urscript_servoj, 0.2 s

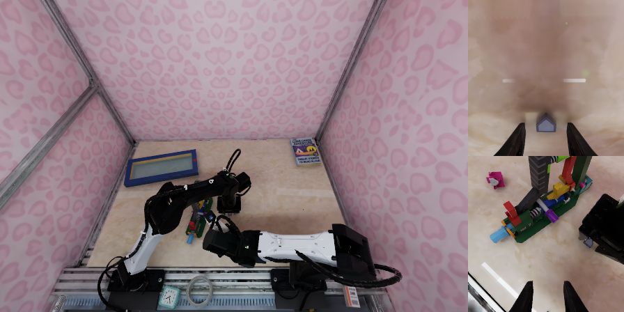R joints 79 74 46 -28 28 29, 140 -9 128, 55 39 -74, 64 -77 7, 31. L joints -52 133 107 -65 3 -51, 267 -44 17, -8 0 -100, 0 -100 0, 43. Camera -114 -80 884, 64 1 -77, 0 -100 -2
servoj([1.3776, 1.2985, 0.7991, -0.4843, 0.4928, 0.5035]) # right
rq_move(170) # right
servoj([-0.8993, 2.3282, 1.8665, -1.1400, 0.0564, -0.8909]) # left
rq_move(138) # left

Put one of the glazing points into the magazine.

rq_move(168) # right
servoj([-0.8974, 2.3307, 1.8648, -1.1347, 0.0568, -0.8802]) # left
rq_move(142) # left
